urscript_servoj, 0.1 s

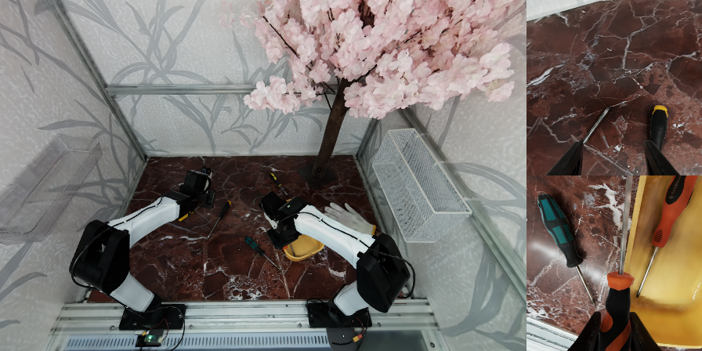R joints 41 86 65 -62 2 12, 215 -123 110, 10 5 -99, 50 -87 1, 24. L joints -23 93 61 -18 -13 -5, 411 173 117, 66 -4 -75, -19 -98 -11, 55. Camera -125 -58 884, 64 0 -77, -1 -100 0
servoj([0.7204, 1.5042, 1.1376, -1.0833, 0.0324, 0.2073]) # right
rq_move(189) # right
servoj([-0.3931, 1.6277, 1.0686, -0.3128, -0.2199, -0.0847]) # left
rq_move(106) # left

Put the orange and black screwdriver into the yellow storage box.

servoj([0.4517, 1.4134, 1.0810, -1.1072, 0.0144, 0.0285]) # right
rq_move(255) # right
servoj([-0.4231, 1.8270, 1.3504, -0.7088, -0.0289, -0.0284]) # left
rq_move(108) # left
